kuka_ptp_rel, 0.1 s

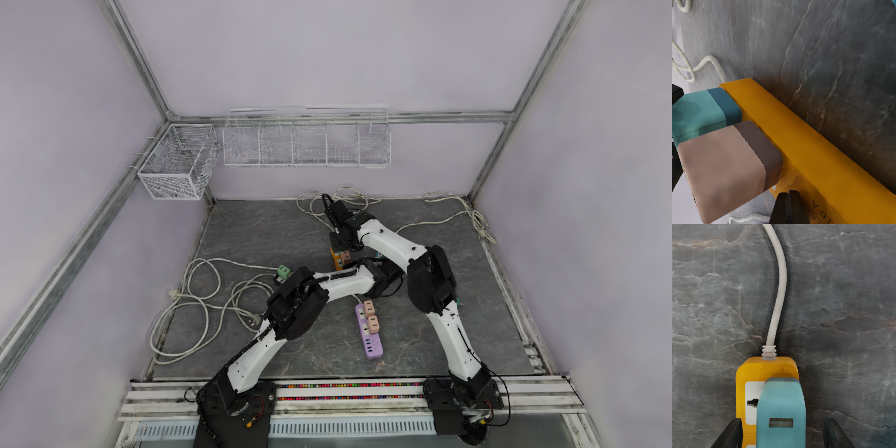R joints 38 134 118 -50 10 20, 457 10 79, 41 11 -90, 25 -97 0, 47. L joints -56 134 100 -48 -51 10, 370 -7 46, 69 35 -63, -56 -29 -77, 0. Camera -109 41 884, 63 -1 -77, -2 -100 0

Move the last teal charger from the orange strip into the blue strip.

R: PTP_REL {A1 -0.01, A2 0.11, A3 -0.22, A4 0.26, A5 -0.01, A6 0.00}
R: GRIP(47.3)
L: PTP_REL {A1 0.06, A2 0.17, A3 -0.53, A4 0.71, A5 0.03, A6 0.15}
